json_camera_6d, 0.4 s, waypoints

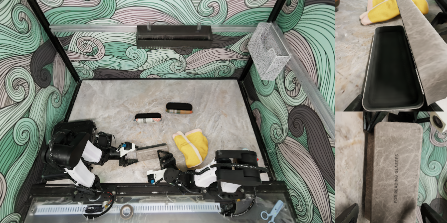R -35 230 895, -55 -41 72, -12 -82 -56, 78. L -162 227 956, 89 12 44, 16 82 -55, 68. Camera 933, 1 -56 -83
{"right": {"position": [-0.035, 0.230, 0.895], "rotation": [-0.823, 0.397, -0.406, -0.119, -0.820, -0.560], "gripper": 0.078}, "left": {"position": [-0.162, 0.227, 0.956], "rotation": [0.423, -0.557, -0.715, 0.161, 0.823, -0.545], "gripper": 0.068}}

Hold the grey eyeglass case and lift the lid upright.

{"right": {"position": [-0.085, 0.235, 0.837], "rotation": [-0.841, 0.348, -0.414, -0.082, -0.839, -0.539], "gripper": 0.078}, "left": {"position": [-0.171, 0.224, 0.954], "rotation": [0.434, -0.570, -0.697, 0.173, 0.812, -0.557], "gripper": 0.082}}
